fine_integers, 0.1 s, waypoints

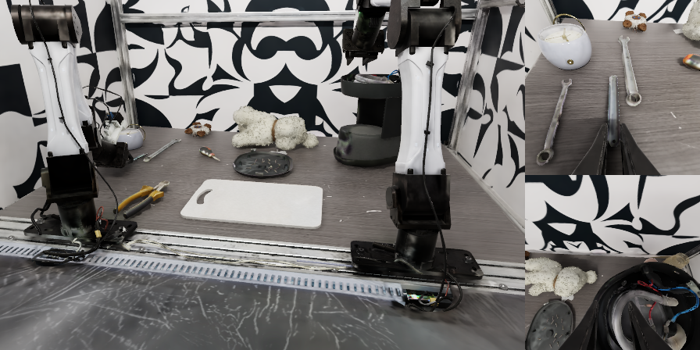R 532 -226 287, 75 8 -65, 8 -100 -2, 36. L 360 404 20, 85 -10 -51, -9 -99 5, 13. Camera -550 -138 393, 91 15 -39, 16 -99 0
53222,-22557,28659,-28064,-998,-12840,3565,35986,40366,2029,26586,-878,15055,1345

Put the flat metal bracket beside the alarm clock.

53402,-23754,27244,-28675,-716,-12273,3672,36962,42056,1282,26704,-353,16173,0
